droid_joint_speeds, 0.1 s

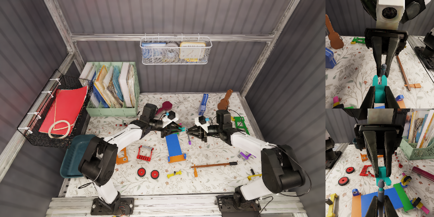R joints 12 89 47 5 -68 -34, 305 -80 181, 10 97 -23, 99 -10 -1, 7. L joints -28 99 64 -1 59 31, 313 -25 199, -2 -96 -28, -100 1 3, 12. Camera -107 67 894, 63 -1 -78, -2 -100 0

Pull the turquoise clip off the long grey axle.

[0.06, 0.01, 0.21, -0.75, 0.38, -0.26, 1.00, 0.01, -0.08, 0.20, -0.47, -0.05, 0.11, 1.00]
